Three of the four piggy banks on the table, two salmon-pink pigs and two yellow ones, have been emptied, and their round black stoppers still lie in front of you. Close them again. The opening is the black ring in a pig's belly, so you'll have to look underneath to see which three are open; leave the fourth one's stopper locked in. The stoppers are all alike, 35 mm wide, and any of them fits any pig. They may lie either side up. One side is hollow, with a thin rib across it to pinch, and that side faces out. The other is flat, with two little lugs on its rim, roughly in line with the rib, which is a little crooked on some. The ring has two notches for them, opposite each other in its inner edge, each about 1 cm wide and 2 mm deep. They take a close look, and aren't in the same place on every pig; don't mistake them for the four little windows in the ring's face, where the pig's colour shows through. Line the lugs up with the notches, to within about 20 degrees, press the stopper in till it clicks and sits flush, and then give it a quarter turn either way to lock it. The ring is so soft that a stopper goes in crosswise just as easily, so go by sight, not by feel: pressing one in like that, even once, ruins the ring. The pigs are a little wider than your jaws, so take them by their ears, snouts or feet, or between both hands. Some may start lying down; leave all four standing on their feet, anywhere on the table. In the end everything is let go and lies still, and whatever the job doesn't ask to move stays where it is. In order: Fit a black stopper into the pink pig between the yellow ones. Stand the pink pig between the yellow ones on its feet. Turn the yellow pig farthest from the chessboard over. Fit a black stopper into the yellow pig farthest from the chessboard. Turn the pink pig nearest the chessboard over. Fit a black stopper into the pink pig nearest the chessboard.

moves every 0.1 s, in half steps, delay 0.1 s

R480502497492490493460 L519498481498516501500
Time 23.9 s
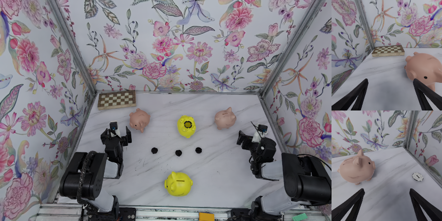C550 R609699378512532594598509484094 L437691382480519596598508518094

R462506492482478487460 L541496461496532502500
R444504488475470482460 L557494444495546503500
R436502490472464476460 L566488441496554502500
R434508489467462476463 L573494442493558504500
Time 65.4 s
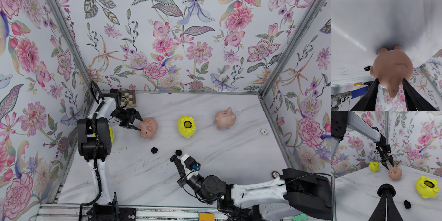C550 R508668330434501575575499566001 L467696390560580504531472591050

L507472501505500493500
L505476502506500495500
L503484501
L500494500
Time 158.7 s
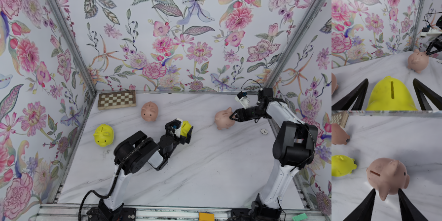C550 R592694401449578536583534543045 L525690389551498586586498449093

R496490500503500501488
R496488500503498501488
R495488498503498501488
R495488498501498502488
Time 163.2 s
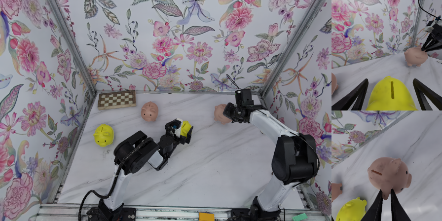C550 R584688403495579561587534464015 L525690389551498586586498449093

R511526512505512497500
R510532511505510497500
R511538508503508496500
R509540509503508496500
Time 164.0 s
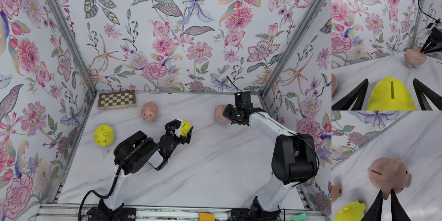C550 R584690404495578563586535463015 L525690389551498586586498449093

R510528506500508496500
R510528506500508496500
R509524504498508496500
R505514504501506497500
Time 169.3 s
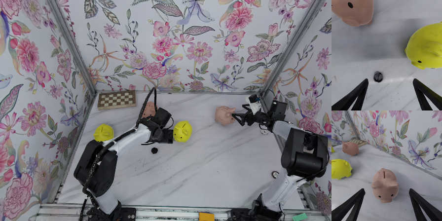C550 R597684405438537570575502566092 L494698370511593535599491492093

R495500491503492501500 L461544455454490515500
R496502493503494501500 L463542463455488514500
R499502494 L468536469463490512500
R500502496 L469534466465492511500
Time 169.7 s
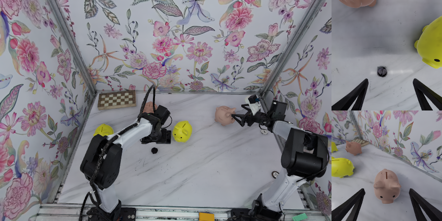C550 R596683404436535568573500569092 L490701368506598521600494497093

R501504497 L472532467467492510500
R501504497 L471532470465490511500
R499504498 L468532469463490512500
R499504498 L470530468465490511500
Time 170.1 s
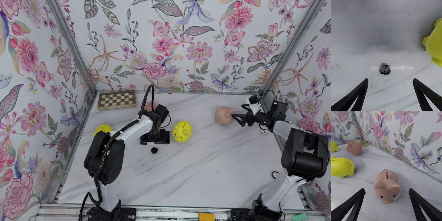C550 R596683404435535568572500569092 L488702366503599512600497500093

R501506497 L473526469472492510500
R501506497 L477522469475494508500
R499504498 L482520473480494508500
R500504500 L484520477481494507500
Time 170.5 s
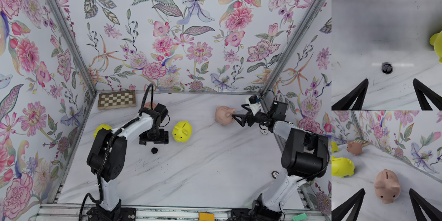C550 R596683404435535568572500569092 L487703366502600506600498502093

L485522479483496506500
L485520479483496506500
L485518481487496505500
L491510487491496505500
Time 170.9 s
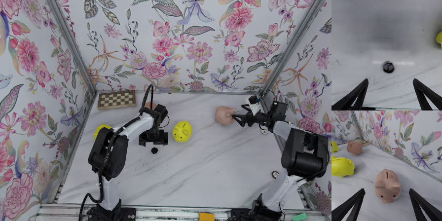C550 R596684404435535568572500569092 L486705364500600501600500502093

L496502493
L498502496
hold
hold
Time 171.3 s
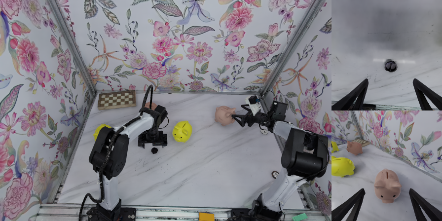C550 R596684404435535568572500569092 L484706363498600498600502504093

hold
hold
R495514512 L505518504502512499460
R488526524499502498500 L506538508502524499460
R481534532 L506546508502524499460
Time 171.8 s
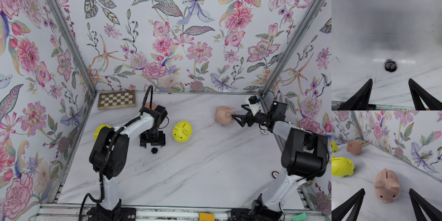C550 R596685404435535568572500569092 L485706363498600498600502503065

R475530535 L504548503502520499460
R472518537 L502532499502512499464
R475510538505504497500 L503518501502508499483
R487498531505504497500 L503510501502506499500
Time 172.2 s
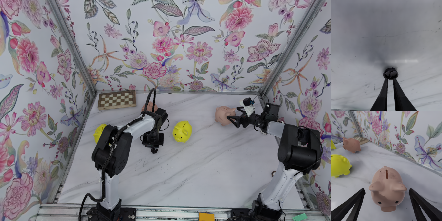C550 R592692407435537566572503569092 L485712364498600498600501496011

R489494531505504497500 L501510497
R491492531507504496500 L501510497
R488494533507502496500 L500510496
R488492529505502497500 L500508496
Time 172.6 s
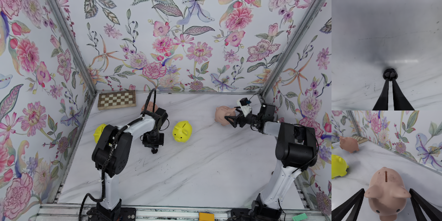C550 R590695410435537567573503569092 L485712364499600498600501495009

R489490526 L500506496
R490488523506500499500
R486488525506500499500
R483490524506500499500
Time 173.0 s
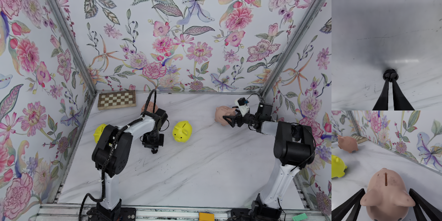C550 R588697411435537567573502569092 L485713364499600498600501494009

R484490522
R490486521506500499500
R494484519
R495484516
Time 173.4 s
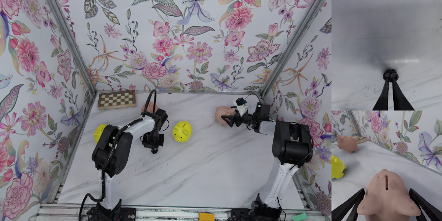C550 R587697413435536567572502569092 L485713364499600498600501494009

R494482514
R494482514
R496482513
R497486513
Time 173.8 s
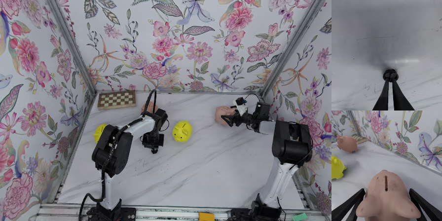C550 R587697413435536567572502569092 L485713364499600498600501494009

R500492509
R500498504
hold
hold
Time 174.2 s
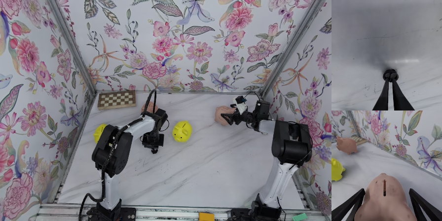C550 R586695415435535568572500569092 L485713364499600498600501494009

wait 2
L502506499
L503512501
L503516501
L503518501
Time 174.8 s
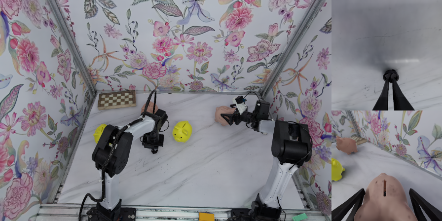C550 R586695415435535568572501569092 L485714363498600498600501494009

L503512501
L504512503
L505512504
L504510503
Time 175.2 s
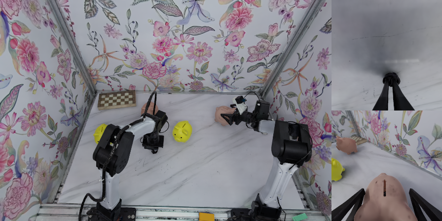C550 R586695415435535568572501569092 L485716363498600498600501494009

L503506501
hold
hold
hold
R500500500500500500460 L503500501500500500492
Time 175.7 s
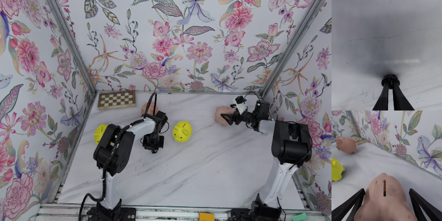C550 R586695415435535568572501569092 L485717363499600498600501493009

R500500500500500500460 L501500502500500500492
R502502499500500500460
R504510495497502499460
R504510495497502499460
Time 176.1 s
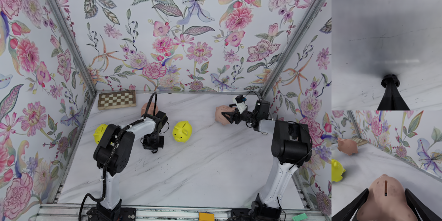C550 R586694415434534568572500570075 L485717363499600498600501493001

R503510496497502499460
R503510496
R503510496
R502508495
R502508495
R500508496 L501484502
R500508496 L501470502
